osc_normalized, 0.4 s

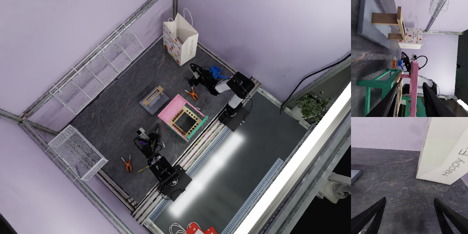R 380 -307 71, 91 0 -42, 1 -100 3, 91. L 275 121 149, 44 -90 -3, 6 -1 100, 44. Camera -11 290 1498, 18 -20 -96, -74 -67 0

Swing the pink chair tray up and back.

[0.000, 0.000, 0.000, 0.000, 0.000, 0.000, -1.00, 0.000, 0.002, 0.003, -0.003, 0.000, -0.006, 0.05]
